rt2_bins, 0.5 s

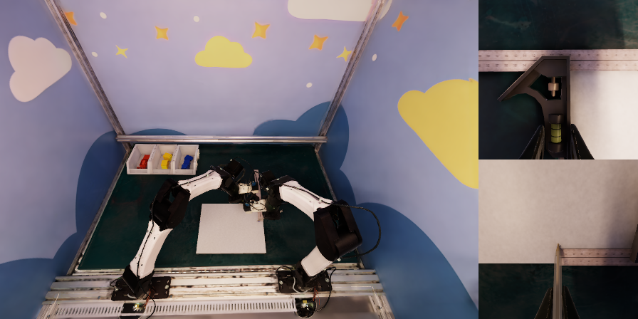R 245 -184 64, 0 11 -99, 100 -4 0, 7. L 352 -91 31, -1 -51 -86, -100 2 0, 27. Camera -156 -26 891, 67 -5 -74, -4 -100 3

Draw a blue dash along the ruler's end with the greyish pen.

0 129 114 129 129 126 129 255 128 128 128 128 128 128 255
